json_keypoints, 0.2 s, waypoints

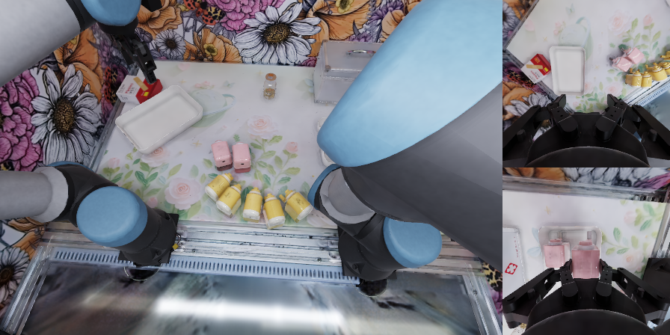R 316 -384 126, 0 0 -100, -100 -6 0, 51. L 330 304 304, -1 3 -100, -66 -75 -1, 85. Camera -120 10 689, 47 3 -88, 7 -100 0
{"right": {"points": [316.1, -384.4, 245.8, 351.1, -382.2, 125.7, 280.5, -386.6, 125.9]}, "left": {"points": [331.2, 300.3, 424.1, 295.2, 264.5, 303.4, 364.6, 343.1, 304.9]}}

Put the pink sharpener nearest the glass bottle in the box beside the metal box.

{"right": {"points": [316.1, -384.7, 224.0, 330.6, -383.5, 104.0, 300.1, -385.4, 104.1]}}
